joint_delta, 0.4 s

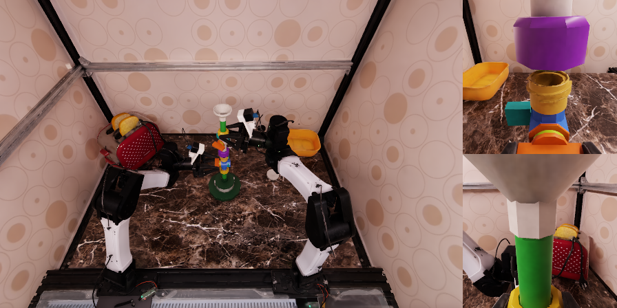R joints 21 97 76 26 -62 5, 399 -37 359, 21 98 5, 98 -21 -1, 35. L joints -20 119 67 49 70 2, 398 3 187, 2 -100 -1, -100 -2 0, 46. Camera -131 -52 878, 64 -1 -77, -1 -100 1

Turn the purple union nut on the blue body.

R500504486528500501490 L500500500500500500489
